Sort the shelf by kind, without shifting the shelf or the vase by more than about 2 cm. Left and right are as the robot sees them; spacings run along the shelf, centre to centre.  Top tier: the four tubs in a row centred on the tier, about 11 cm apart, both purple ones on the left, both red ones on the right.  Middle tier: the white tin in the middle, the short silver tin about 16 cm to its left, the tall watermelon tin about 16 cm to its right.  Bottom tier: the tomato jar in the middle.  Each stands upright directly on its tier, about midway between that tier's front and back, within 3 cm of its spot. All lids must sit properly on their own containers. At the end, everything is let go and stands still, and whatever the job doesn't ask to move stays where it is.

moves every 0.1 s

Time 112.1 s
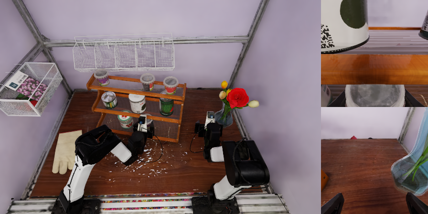C550 R564691382513533593599494488092 L480693388519509598598501481062

L499494498
L499495498
L499492498
L499491498
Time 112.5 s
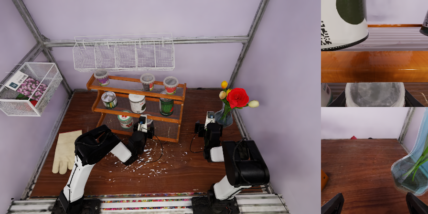C550 R564691382513533593599494488092 L480693388519510598598502481062

L499491498
L499490498
L499490499
L499492500
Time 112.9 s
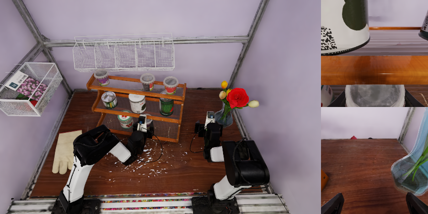C550 R564691382513533593599494488092 L480692388519509598598501481062

L500496500
hold
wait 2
L496500491
L494500481
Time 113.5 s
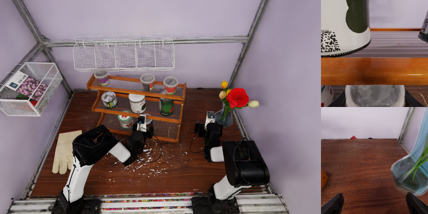C550 R564691382513533593599494488092 L480692387519509598598501481062

L490498469
L491492462
L490489464503499497500
L487484466504498497500
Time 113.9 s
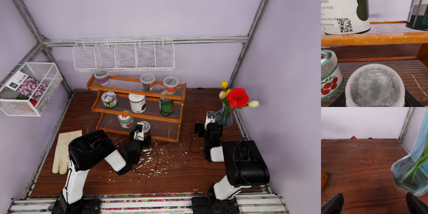C550 R564691382513533593599494488092 L477693374522512597597503478062

L484481466504498497500
L488483477503497497500
L489476484503497497500
L490472489502497498500
